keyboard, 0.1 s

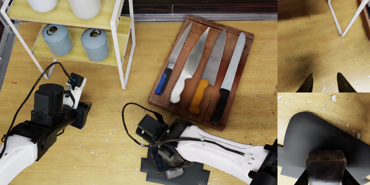R 64 831 174, 2 100 -2, 95 -1 31, 50. L -200 756 343, 28 70 66, 92 1 -39, 38. Camera 855, -3 90 44, 100 4 0

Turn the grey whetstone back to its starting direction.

R> d1 f2 x42 L> x1
